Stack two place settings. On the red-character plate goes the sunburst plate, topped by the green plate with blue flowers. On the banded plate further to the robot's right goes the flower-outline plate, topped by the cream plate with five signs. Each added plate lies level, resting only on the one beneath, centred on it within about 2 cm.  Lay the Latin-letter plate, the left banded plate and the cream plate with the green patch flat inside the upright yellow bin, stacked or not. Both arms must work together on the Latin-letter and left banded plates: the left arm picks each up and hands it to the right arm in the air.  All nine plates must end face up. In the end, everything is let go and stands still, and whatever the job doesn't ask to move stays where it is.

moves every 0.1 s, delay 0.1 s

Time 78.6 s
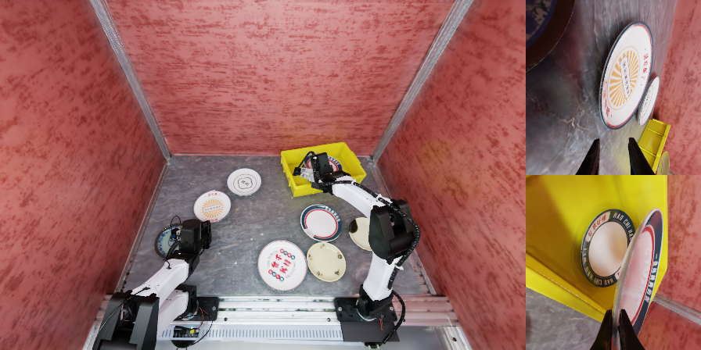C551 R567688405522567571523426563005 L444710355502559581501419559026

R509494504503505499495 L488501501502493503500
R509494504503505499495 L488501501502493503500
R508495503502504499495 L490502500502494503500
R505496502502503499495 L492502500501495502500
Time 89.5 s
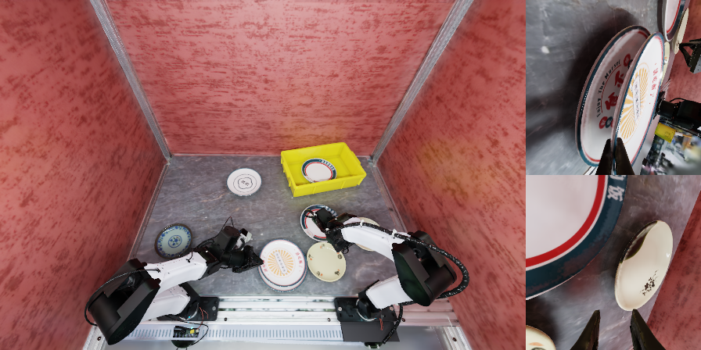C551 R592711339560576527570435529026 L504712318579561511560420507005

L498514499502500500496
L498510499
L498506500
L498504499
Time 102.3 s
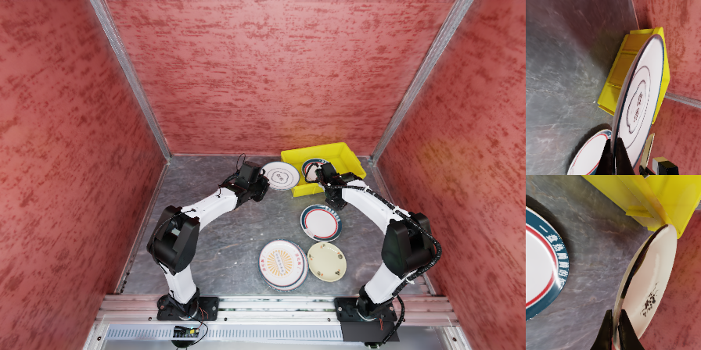C551 R586688374553576538558436550005 L509686389547563562540422548005

R490472528500490501495 L541486476502519497496
R489470529499489500495 L541485474502520497496
R489472527500489500495 L538484476502518497496
R488473531502489501495 L538482475502519496496
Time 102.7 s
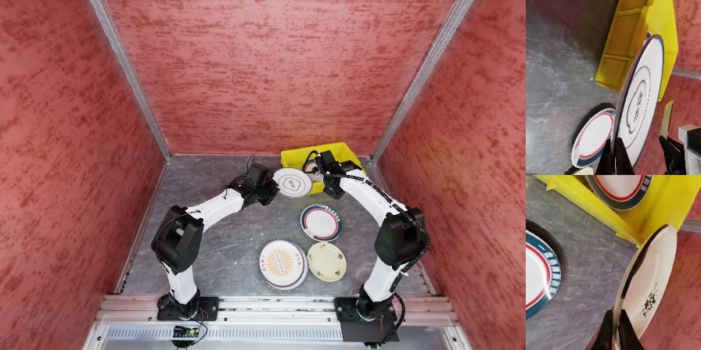C551 R583681383548577541553437556005 L520686382556564553548423542005

R488475533504488501495 L537482474502519496496
R487474539505487502495 L536483473502519496496
R485481543506486501495 L540484470504521494496
R484487546507486501495 L543485468505522493496
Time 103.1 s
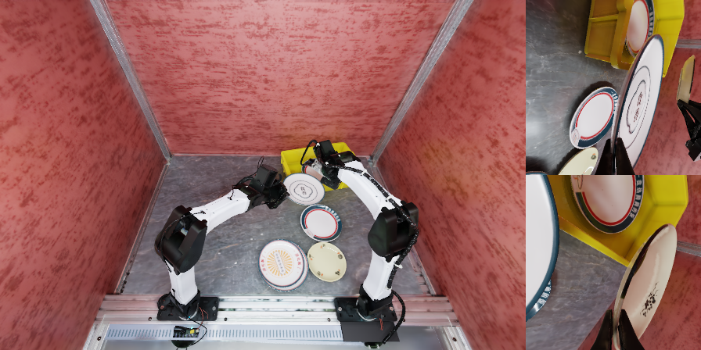C551 R579676392543577547548437561005 L530685375564564542554423534005

R485491541507487501495 L539486473505520492496
R487500537506488501495 L537494476506518492496
R488505535507489500495 L536500479506517491496
R490505533507490500495 L534503482507515491496
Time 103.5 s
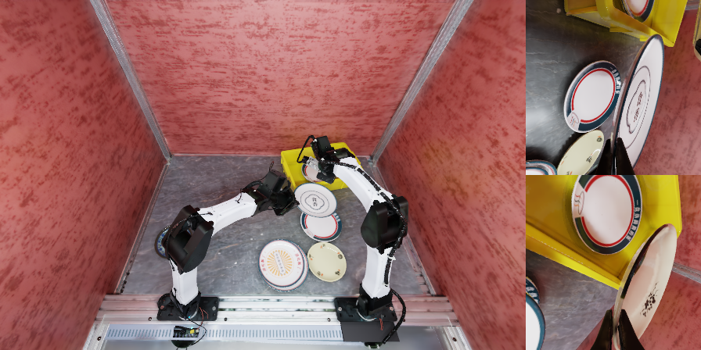C551 R575680401538577550540437567005 L540687367572563531558422524005

R491506529507492501495 L526514483505512492496
R494506523506493501495 L516520486503509494496
R496505518505495501495 L510519490502506495496
R497503516505496501495 L509513493502505495496
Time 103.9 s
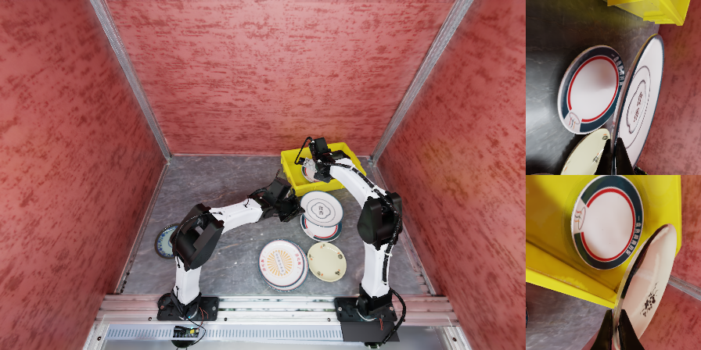C551 R573685407535577554534436569005 L545696363575561525558421518005

R497501515505496501495 L510505494503504494496
R497499513505497501495 L510500493503505494496
R498498511504497501495 L509499491502505495496
R498496511504497501495 L508499490501505496496
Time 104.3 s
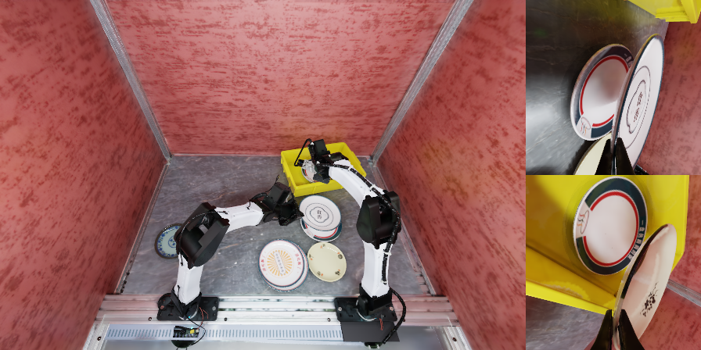C551 R573688408534577554532436570005 L545701362575562524559421518005

R498497509503497501495 L507500489500505496496
R499497509503498501495 L506502489500506496496
R499498509503498501495 L506503489500506497496
R499498508503498501495 L506502489500505497496
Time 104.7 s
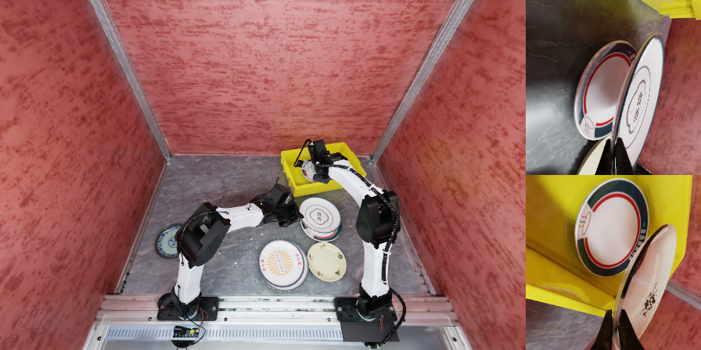C551 R572689408534577554530437571005 L545703361575562523559422518005

R499496508504498501495 L506499491500505496496
R499494509504499501495 L506496491500504496496
R499493509505499502495 L507494492501504496496
R499492510505499502495 L507493493501504496496
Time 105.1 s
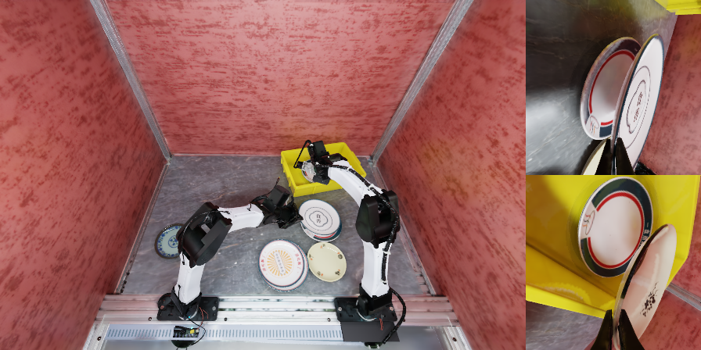C551 R572690408534578553529437572005 L544705360575563522560422518005

R499491509505499502495 L507493493501504496496
R499492508504499501495 L507493493501504496496
R499493506503499501495 L506494493501504496496
R499494504 L504495495500503497496
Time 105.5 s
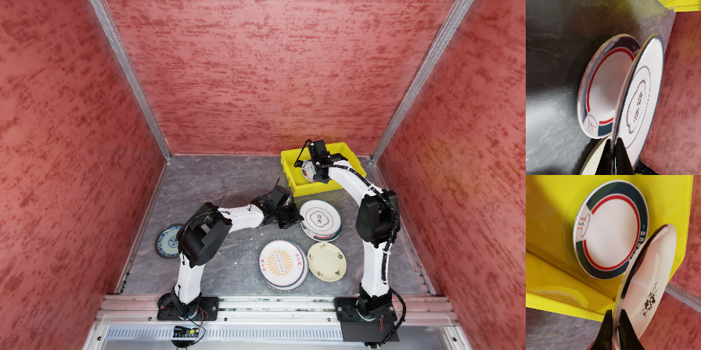C551 R572689409533577555530436571005 L545705359576562521559421517005

R499495503 L503495498
R499495502 L501495500
R500495501 L501496501
R500495501 L500497502
